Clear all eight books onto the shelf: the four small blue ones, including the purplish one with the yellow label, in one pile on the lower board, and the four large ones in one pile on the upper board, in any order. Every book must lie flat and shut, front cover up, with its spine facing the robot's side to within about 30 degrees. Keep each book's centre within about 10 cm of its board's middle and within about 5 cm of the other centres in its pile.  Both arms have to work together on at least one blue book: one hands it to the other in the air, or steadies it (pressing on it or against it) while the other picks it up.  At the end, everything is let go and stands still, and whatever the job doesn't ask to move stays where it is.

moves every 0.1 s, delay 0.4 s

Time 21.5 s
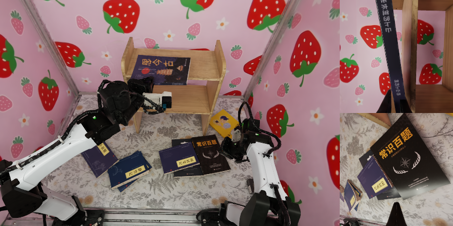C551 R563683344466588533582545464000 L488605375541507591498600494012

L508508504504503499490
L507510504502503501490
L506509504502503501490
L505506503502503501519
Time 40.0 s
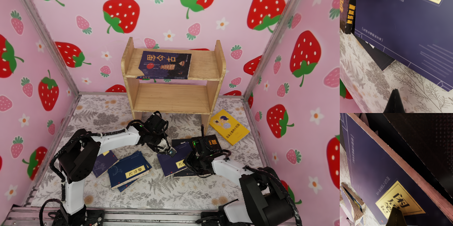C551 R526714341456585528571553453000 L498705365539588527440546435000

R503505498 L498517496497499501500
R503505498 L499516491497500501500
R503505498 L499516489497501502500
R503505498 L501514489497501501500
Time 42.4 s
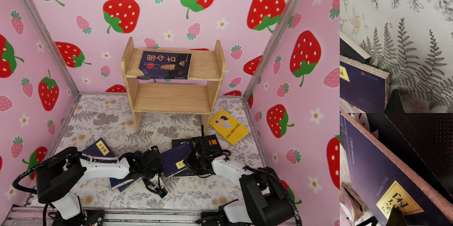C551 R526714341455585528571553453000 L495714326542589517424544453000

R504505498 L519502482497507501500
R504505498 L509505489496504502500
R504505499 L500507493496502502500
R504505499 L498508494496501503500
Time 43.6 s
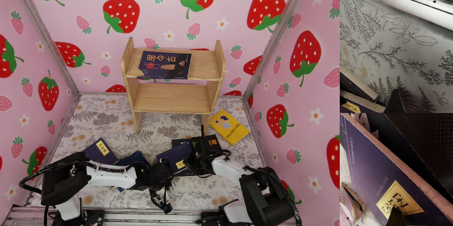C551 R526714341455585528571553453000 L504715313544590508417543465000

R504504498
R504505498
R504505498
R502500499498501498500 L496485508499500498500
R500496500498501498500 L491470515498499497500
R500494500496503494500 L483465537496498492500
R500492500494505491500 L477463555495497488500
R500491501489510486500 L477473567494496487500
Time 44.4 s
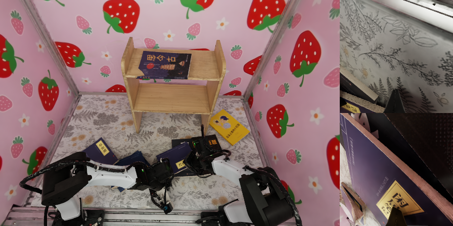C551 R526714341455585528571553453000 L504715312543590506417543465000

R501491504486514481500 L482482568494497488500
R503492504483517478500 L489487562494499488500
R505493503481519476500 L491492559493499489500
R507493503482519478500 L491495549492500491500
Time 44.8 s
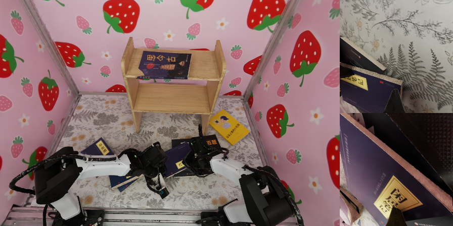C551 R526713340463589524574545449000 L498707327549587506423546456000

R506494502483518480500 L492494542493500492500
R506495501487515486500 L496505521495502494500
R505497501491512489500 L498517504497503497500
R504497500495508494500 L500526493497504498500
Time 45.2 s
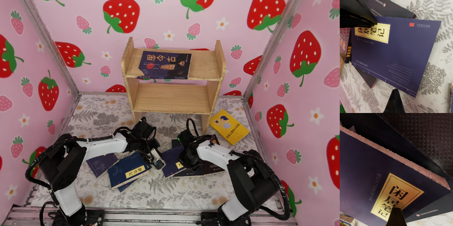C551 R526713339487599508574515434000 L493703351558581506433551446000

R502498501498505497500 L500529493499503499500
R502499502499503499500 L500527494
R500500503 L500523496
R499501504 L501517498
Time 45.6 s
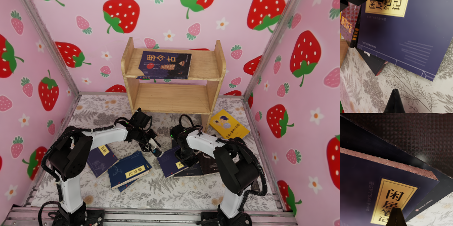C551 R527713339503600495566494425000 L492705361562579504437552442000

R499502504 L501514498
R499502504 L500512496
R499503504 L499511495
R499503504 L499509495
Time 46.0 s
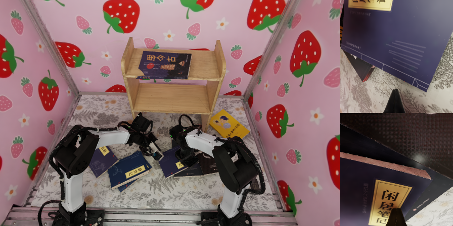C551 R528713339505600493564492424000 L491712360561579503437551442000

R499503504 L499507495
R499503504 L499506494
R499503504 L498506494
R499503504 L498506494
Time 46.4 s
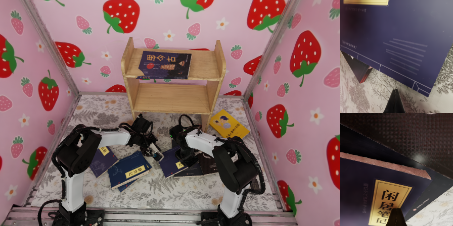C551 R528713339505600493564492424000 L492714361562578504437552443000

R499503504 L498505494
R499503503 L500503497
R498502503
R498502503
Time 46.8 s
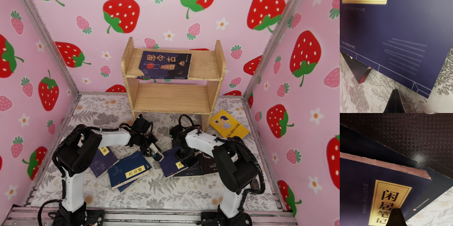C551 R528713339505600493564492423000 L492715360562578503437552443000

R499503503
R499503504
R499503504
R498502503
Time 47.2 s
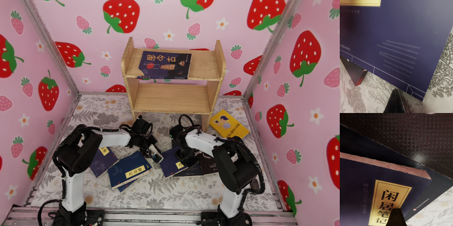C551 R528713339505600493564492423000 L492716360562578502436553444000

R498502503 L502501495
R498502503 L504502490
R499502505 L505501487
R498502506 L504498487
R497502507 L501498478499500501500
R495502508 L499498471499501502500
R494502509 L497498465499502503500
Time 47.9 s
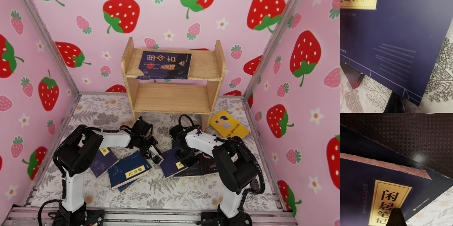C551 R528713339505600493564491423000 L492717359563578502436553444000

R492502511502501502500 L495497463499503504500
R490502512503501503500 L495497464499503504500
R489502513504501503500 L495496465499503504500
R489502514505501504500 L496496468499503504500
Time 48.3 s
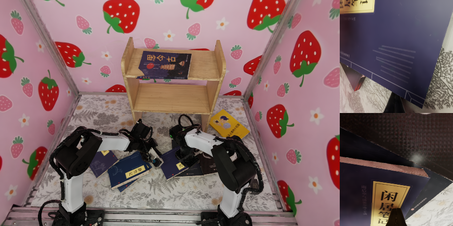C551 R528713338507599491563488424000 L492717355564577505437556446000

R488502514506501504500 L496496471499502503500
R488502515506501505500 L498496479499501502500
R488502515506500505500 L498496486
R488502515506500505500 L499496492
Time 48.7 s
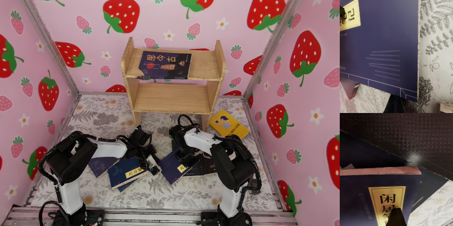C551 R529713337509599488563485424000 L491717345562579503433554450000

R488502515506500505500 L499496493
R488502515506500505500 L499496493
R488502515506500505500 L499496493
R488502516506500505500 L500496494
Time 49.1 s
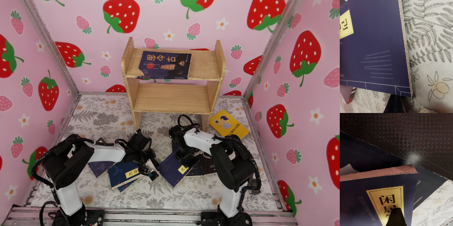C551 R529713337509599488562485423000 L490717341561579502432554451000

R488502516506500505500 L500496497
R487502516506500505500 L501496499
R487502516506500505500 L501496501
R487502516506500505500 L502497502
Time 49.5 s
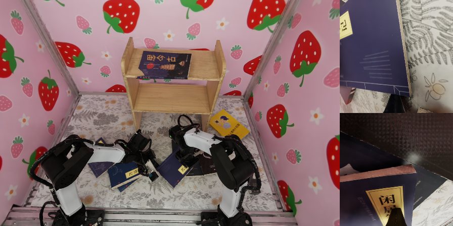C551 R529713337509599487562484423000 L490717340560580502431553450000

R487502516506500505500 L502497503
R487502516506500505500 L502497503
R487502516506500505500 L502497503
R487502516506500505500 L502497503
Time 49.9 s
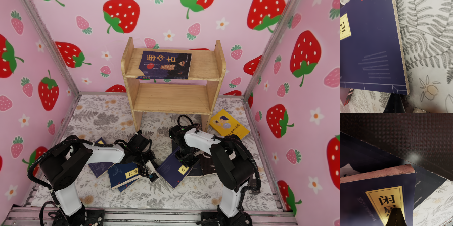C551 R529713337509599487562484423000 L489716339559581501431551449000

R487502516506500505500 L502497503
R487502516506500505500 L502497503
R487502516507500505500 L502497503
R488502515506500505500 L503498496
R489502513506500505500 L504498489
R489502514506500505500 L505498481502502500500
R489503515506500506500 L505499477502503501500
R489502516506500506500 L506500474502503502500
R488502517507500506500 L507502472501503502500
R487502518507500506500 L509502471501504503500
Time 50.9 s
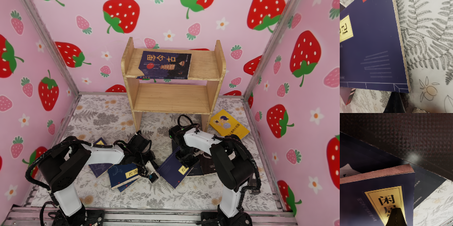C551 R529713336510599487562484424000 L490716337560580501431552450000

R486503519507500506500 L510502472502503503500
R485503519507500506500 L511503473502503504500
R483503519507500507500 L510505474502502504500
R482503519507501507500 L511507476502502505500
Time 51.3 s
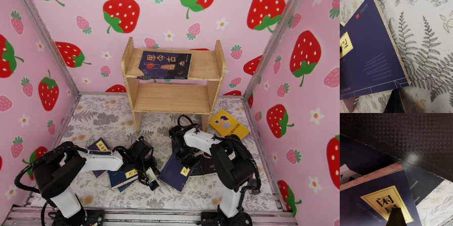C551 R530713336510599487562483424000 L493714328559581500428553455000

R480503519507501507500 L509510480502500506500
R479503518507501507500 L510510487503499506500
R477503518507500507500 L511509490504499506500
R476503517507500507500 L512509495504498506500
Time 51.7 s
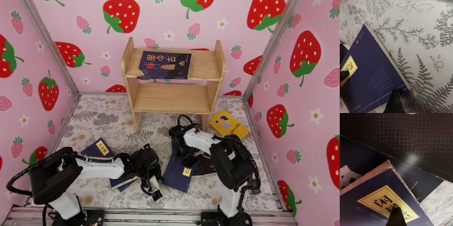C551 R530713336511599487562483424000 L499712317559581497425554462000

R475503517507500508500 L512510498504498506500
R474503516507500509500 L507512502503496507500
R474503516506501510500 L504512503502496506500
R475503516506501510500 L500512506502495506500
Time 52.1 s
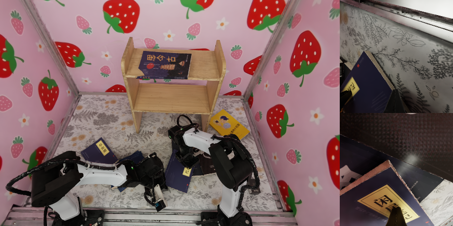C551 R530713336512598487562482424000 L503712310558581495422553466000

R475503517506501510500 L498512507502496506500
R475503517506500510500 L490507507503495504514
R475503517506500510500 L483502507504495501507
R477503517506500510500 L485502512508494495512
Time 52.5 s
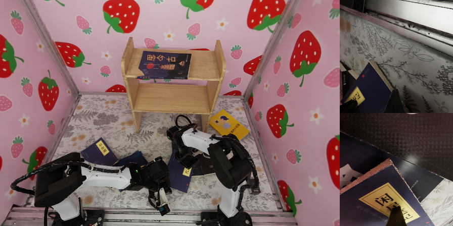C551 R529713336514598488562481424000 L507711308557582496422553468000

R479503518506500511500 L491501519512493488506
R481503518506500511500 L500500526516492482519
R482503518506500511500 L503496533518491479514
R482503518506500510500 L504486535520490476520
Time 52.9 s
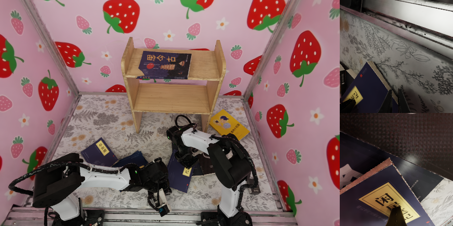C551 R529713336515598487561481424000 L504712307557582497422553467010

R481503517506500510500 L504478535522489474513
R481503517506500510500 L499473532522489474518
R481503517506500511500 L495469530521489475512
R481503517506500510500 L492469528519489477514
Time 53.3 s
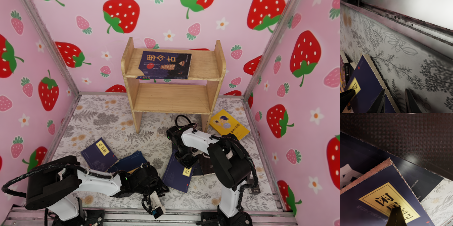C551 R529713336515598487562481424000 L501714310570571507433568471035

R481503517506500510500 L491469525517490479508
R481503517506500510500 L495484522513491486500
R481503517506500510500 L499499519509492491500
R481503517506500510500 L502510518507493495500
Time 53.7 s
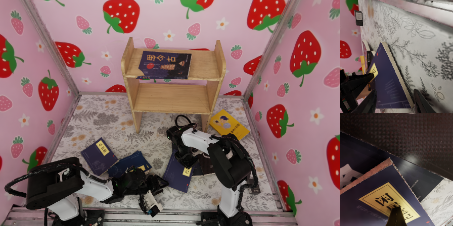C551 R529713336515598487562481423000 L499709313582554520450584478054

R481503517506500510500 L500514516505494497500
R481503517506500510500 L501508515505494497500
R481503517506500510500 L501503515505494497500
R481503517506500510500 L501501515505494497500
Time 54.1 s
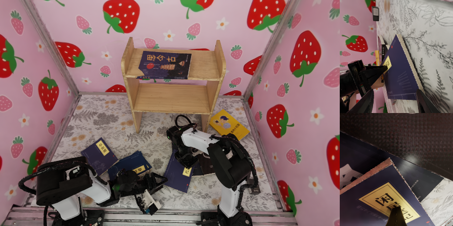C551 R529713336514598487561481423000 L499708316587541526462591483060

R481503517506500510500 L501503515504494498500
R481503517506500511500 L500502514504494499500
R481503517506500510500 L498503514503494500500
R481503517506500510500 L497503513503494500500
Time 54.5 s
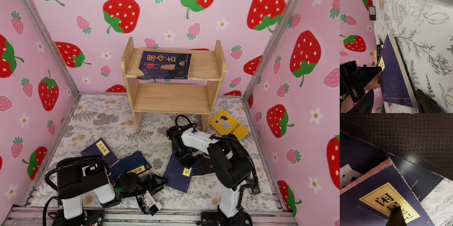C551 R529713336514598487561481423000 L499711316588540526463592484060

R481503517506500510500 L497503513503494500500
R481503517506500510500 L497503513503494500500
R481503517506500510500 L497503513503494501500
R481503517506500510500 L497503511502495501500
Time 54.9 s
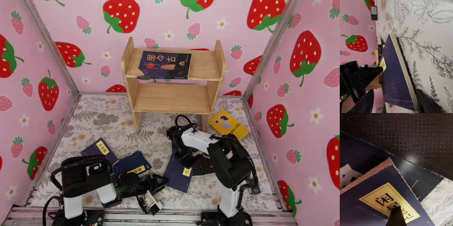C551 R529713336514598487561481423000 L500711316588538527465592485060

R481503517506500510500 L497503508502496501500
R481503517506500510500 L497503504
R481503517506500510500 L498503502
R481503517506500510500 L498503500
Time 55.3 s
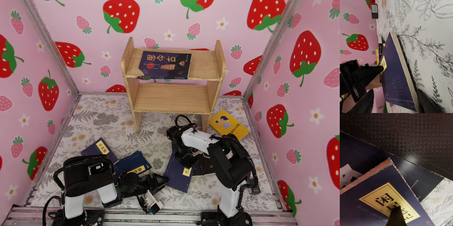C551 R529713336514598487561481423000 L500711318588537530466593486060

R481503517506500510500 L499503499
R481503517506500510500 L499503499
R481503517506500510500 L499503498
R481503517506500510500 L499503499
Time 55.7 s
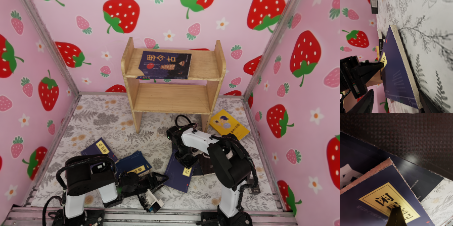C551 R529713336514598487561481423000 L500711320587536532466593486060

R481503517506500510500 L499503499
R481503517506500510500 L499503498
R481503517506500510500 L499503499
R481503517506500511500 L499503499
R500500500500500500500 L500500500500500500500
hold
R498500501
R499500502
R499501502 L498500499
R499501502 L495499498
R499501502 L494499497
R499501502 L493499497
R500497502 L495499498
R500492502501500502500 L496499499
R510490500505498507500 L497499499
R519487498510496513500 L497499499
R527488496514493518500 L497499499
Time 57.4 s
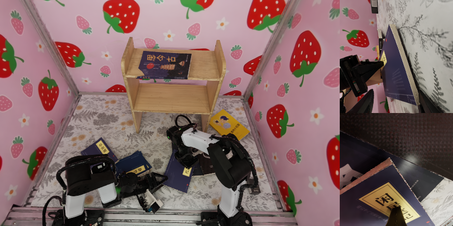C551 R529713336514598487561481423000 L499711319587536533467593487060

R524490502518491522500 L497499499
R507492512518491521500
R496495518516491517500
R487498522512492513500
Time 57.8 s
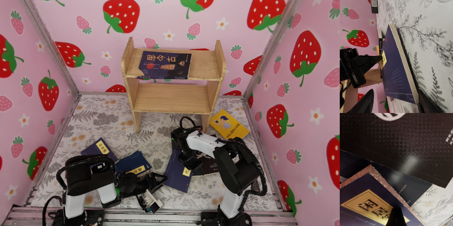C551 R535713333512599489562484423000 L499711319587536533467593487060

R486500519510494510500
R487499518509496508500
R489499516508497507500
R490499515507498507500
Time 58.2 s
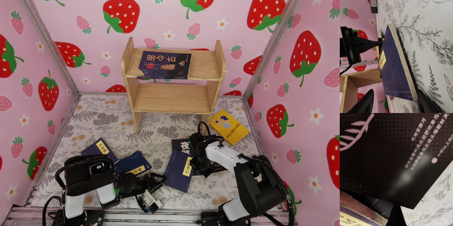C551 R543715330499600499567500426000 L498711319587536533466593486060

R490499515507498507500
R490499515507498507500
R490499514507498507500
R490499515507498506500
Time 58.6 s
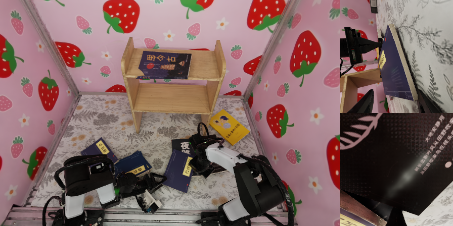C551 R543716330498600500568502427000 L498711319587537533466593486060

R490499515506498506500
R490499515506498506500
R490499515506498506500
R490499515506498506500
R490499515506498506500
R490499515506498506500
R490499515506498506500
R490499515506498506500
R490499515506498506500
R490499515506498506500
R490497515506498506500
R490496514506498506500
R488496517506498506500
R487496519506498506500
R484496523506498506500
R481497527507499506500
R479497533508499507500
R477497538509499508500
R478497537510499508500
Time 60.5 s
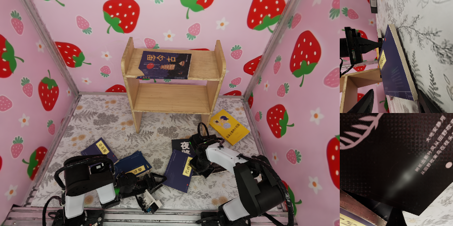C551 R543716330498600500569501427000 L498711319587537533466593486060

R479497534512499509500
R480497531512499509500
R481497530513499509500
R481497530512499509500
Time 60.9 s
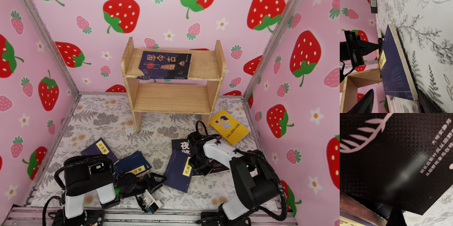C551 R542716332500600495568496427000 L498711319587537533466593486060

R481497530512499509500
R481497530512499509500
R481497530512499509500
R481497530512499509500
R481497530512499509500
R481497530512499509500
R481497530512499509500
R481497530512499509500
R500500500500500500500
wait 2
R499500502
R498496502
R497492503
R496491503
R494490503
R494490505
R493490507503500502500
R494490509503500502500
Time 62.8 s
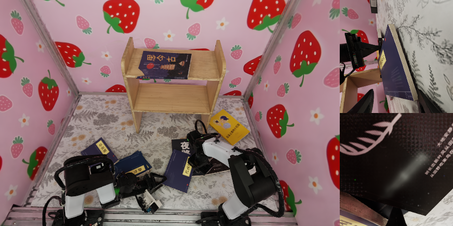C551 R542715332500600494568496427000 L498711319587537533466593486060

R493490510504500503500
R493490511504500503500
R493490512505500503500
R493491511504500503500
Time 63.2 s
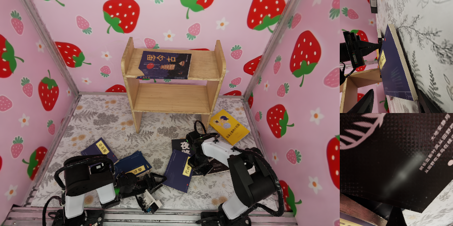C551 R542715331502600492568493427000 L498711319587537533466593486060

R495494507503500502500
R497496504
R498497501
R498497501
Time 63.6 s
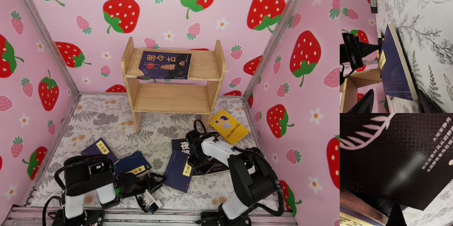C551 R541714332501600493568494427000 L498711319587537533466593486060

R499498501
hold
hold
hold
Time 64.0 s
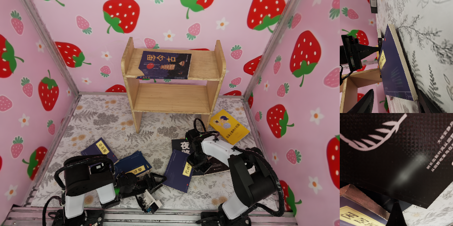C551 R541713333501600494569495427000 L498711319587537533466593486060

hold
R499502502
R499504503
R499505504
R499506505
R498506506
R496506507
R494506510 L501500501
R493506512
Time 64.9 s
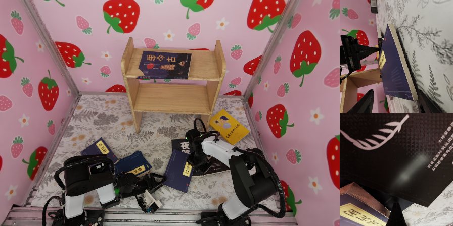C551 R540713334500600495569497427000 L498711319587537533466593486060

R492506513 L503500502
R493506513 L505501502
R493506513 L505501503
R493506513 L504503504
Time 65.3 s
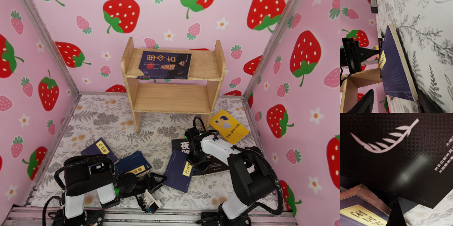C551 R539713336500600496569497427000 L498710319587536533467593487060

R492506513 L503504504
R492506513 L503503506
R491507512 L504503507
R491507510497500499500 L505503506
